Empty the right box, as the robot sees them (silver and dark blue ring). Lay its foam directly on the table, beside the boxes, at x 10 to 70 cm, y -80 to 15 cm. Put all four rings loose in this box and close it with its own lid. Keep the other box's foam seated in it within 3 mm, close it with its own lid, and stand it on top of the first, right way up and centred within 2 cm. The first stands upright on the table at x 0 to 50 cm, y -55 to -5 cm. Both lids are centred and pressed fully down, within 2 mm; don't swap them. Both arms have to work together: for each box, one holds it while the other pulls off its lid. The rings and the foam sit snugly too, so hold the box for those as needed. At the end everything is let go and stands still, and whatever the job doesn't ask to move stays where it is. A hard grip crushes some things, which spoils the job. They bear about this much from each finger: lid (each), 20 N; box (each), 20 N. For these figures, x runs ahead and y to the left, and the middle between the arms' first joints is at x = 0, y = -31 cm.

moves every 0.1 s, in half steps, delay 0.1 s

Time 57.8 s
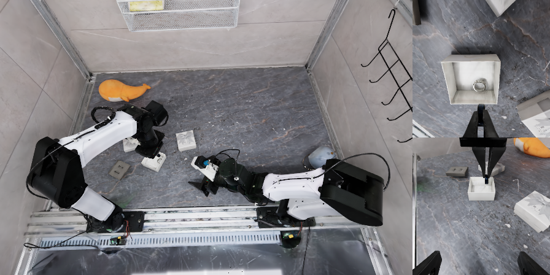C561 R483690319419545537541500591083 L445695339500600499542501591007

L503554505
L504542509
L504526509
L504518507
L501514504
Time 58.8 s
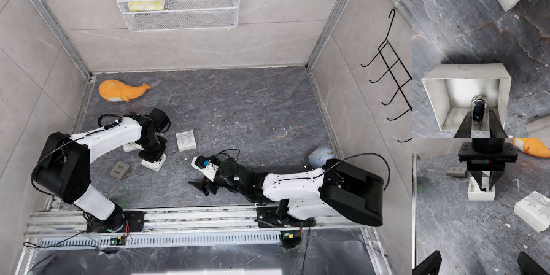C561 R483690319419545537541500591083 L446704339500600499542501591020

hold
hold
L499470502
L498442500
L515416511500516500500
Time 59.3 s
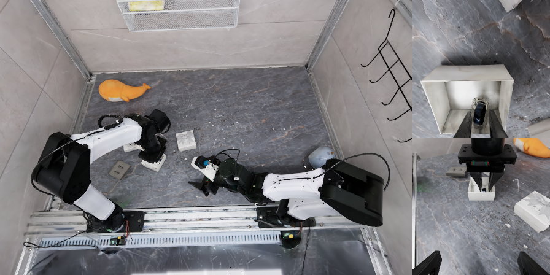C561 R483690319419545537541500591083 L445704339500600499542501591020

L527398520502532500500
L546422528500560500540
L552458529497580503540
L556494530491594506540
L559504533491600506535
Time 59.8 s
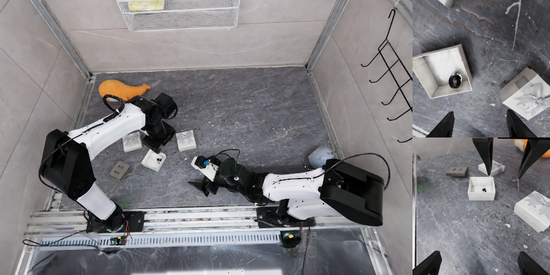C561 R483690319419545537541500591083 L455691346501600502564497577064

L561496539497602503525
L558492537498604500508
L556496536498586500500
L556502536498566500500
L546510530498542500500
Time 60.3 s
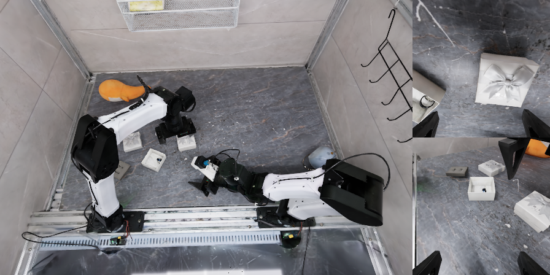C561 R483690319419545537541500591083 L467693355500600500595500531094

L536514522498526500500
L519508512498514500500
L510500506498510500500
L505492503500506498500
L503488503500506498500
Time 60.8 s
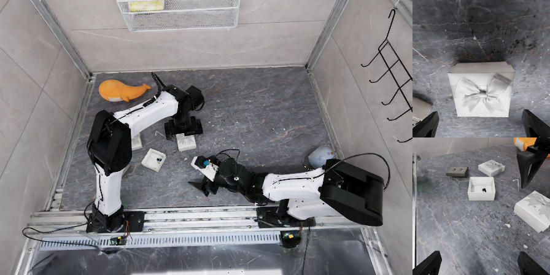C561 R483690319419545537541500591083 L473697358499600499598501519094

L503490503
L505490503
L503492503
hold
hold
